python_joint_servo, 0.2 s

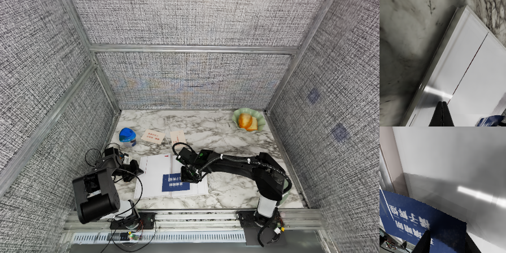R joints 61 105 75 -44 -10 62, 169 54 65, -2 31 -95, 0 -95 -31, 35. L joints 24 82 37 -42 34 -11, 230 301 35, 27 -50 -82, 47 -68 57, 0. Camera -141 52 868, 64 -2 -77, -2 -100 2
right.servo_j([1.064, 1.837, 1.312, -0.773, -0.181, 1.075])
right.gripper.move(0.035)
left.servo_j([0.417, 1.425, 0.644, -0.732, 0.600, -0.199])
left.gripper.move(0.000)

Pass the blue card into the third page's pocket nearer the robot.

right.servo_j([1.113, 1.925, 1.406, -0.687, -0.201, 1.121])
right.gripper.move(0.036)
left.servo_j([0.415, 1.427, 0.636, -0.704, 0.578, -0.179])
